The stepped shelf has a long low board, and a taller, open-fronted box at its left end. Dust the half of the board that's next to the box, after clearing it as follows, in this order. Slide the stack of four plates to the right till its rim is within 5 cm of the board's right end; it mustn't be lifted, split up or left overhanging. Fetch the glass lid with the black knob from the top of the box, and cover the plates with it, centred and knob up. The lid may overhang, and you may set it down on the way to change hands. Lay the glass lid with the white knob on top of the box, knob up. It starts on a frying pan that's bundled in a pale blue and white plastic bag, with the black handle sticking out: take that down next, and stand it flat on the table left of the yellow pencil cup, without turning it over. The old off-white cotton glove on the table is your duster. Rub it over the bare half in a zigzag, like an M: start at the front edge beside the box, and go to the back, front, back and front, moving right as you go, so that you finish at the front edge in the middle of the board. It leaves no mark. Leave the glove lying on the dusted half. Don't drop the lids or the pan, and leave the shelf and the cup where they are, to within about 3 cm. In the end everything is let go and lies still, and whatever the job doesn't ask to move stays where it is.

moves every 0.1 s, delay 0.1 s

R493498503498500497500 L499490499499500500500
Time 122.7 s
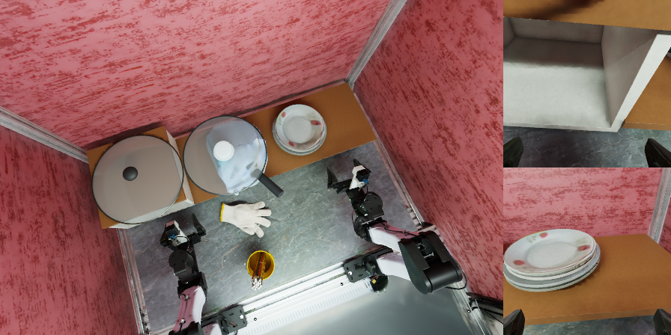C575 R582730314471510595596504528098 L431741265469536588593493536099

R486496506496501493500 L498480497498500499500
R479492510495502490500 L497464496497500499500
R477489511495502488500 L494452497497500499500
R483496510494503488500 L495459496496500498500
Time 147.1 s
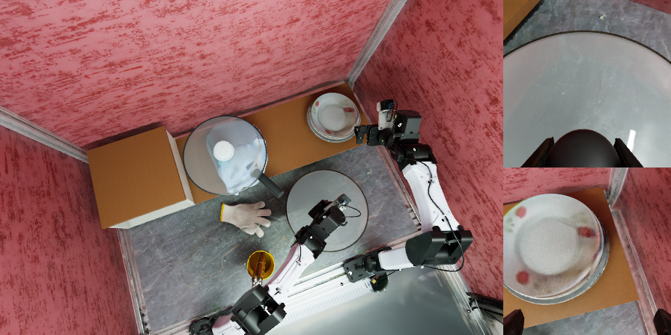C575 R605714344492574566599500513099 L574743277551569551571499430048

L508512507505501495490
L507514506504501496490
L506515504503501497490
L505512503503501498490
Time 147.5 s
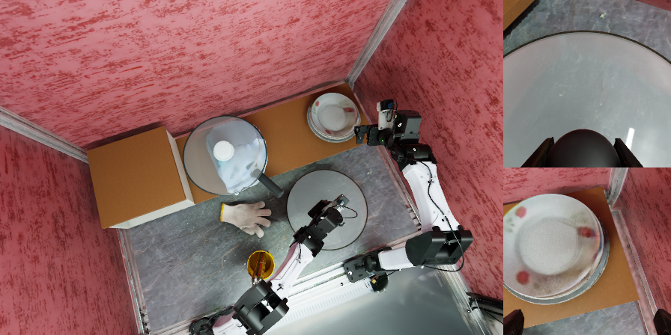C575 R605714344492574566599500513099 L575748278553567552571498430048

L505507504503501497490
L505504504503501497490
L506503504504501497490
L505504504504501497490
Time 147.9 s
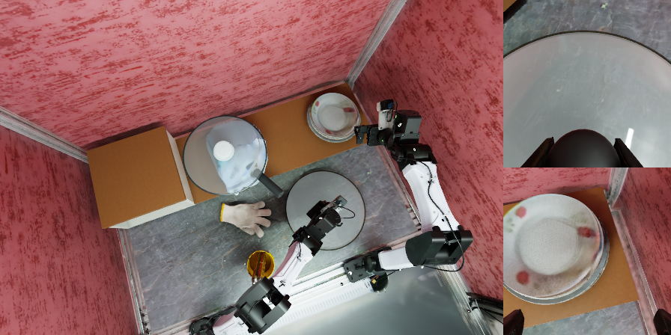C575 R605714344492574566599500513099 L575751278553567552571498430048

L505507503503501498490
L504508503502501498490
L503508502
L503507501
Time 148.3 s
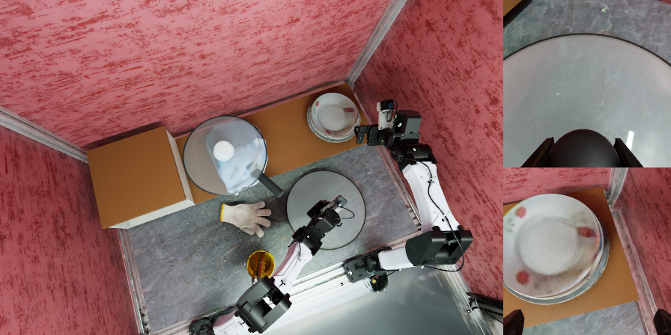C575 R605714344492574566599500513099 L575752278554565553571498430048

L502506501
L502506501
L503506501
L502505501
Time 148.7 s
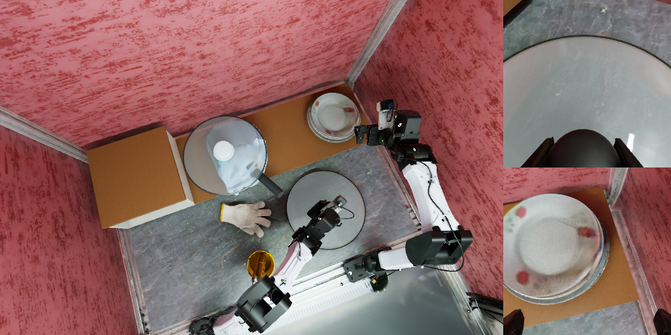C575 R605714344492574566599500513099 L575752278554565554571498430048

L502504500
hold
hold
hold
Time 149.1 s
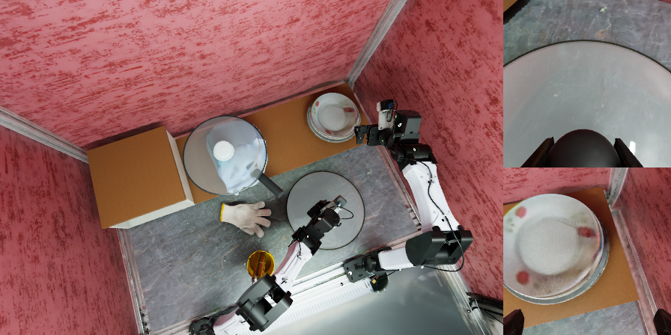C575 R605714344492574566599500513099 L576753279555564554571498429048

hold
L500500500500500500534
L500500500500500500534
L499501499500500501530
